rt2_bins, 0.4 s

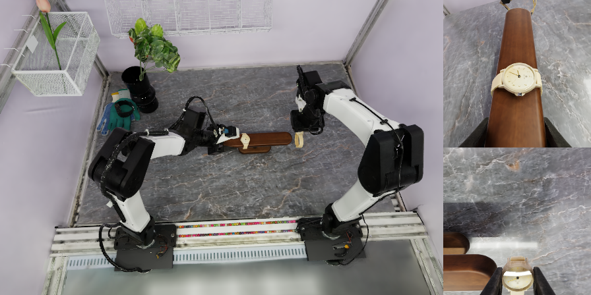R 331 -246 103, 15 -1 -99, -1 -100 1, 32. L 311 0 70, 14 -84 -52, -97 -1 -24, 50. Camera -110 40 841, 46 0 -89, -4 -100 -2

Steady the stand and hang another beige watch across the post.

0 129 147 128 127 129 131 179 128 128 128 128 128 128 232
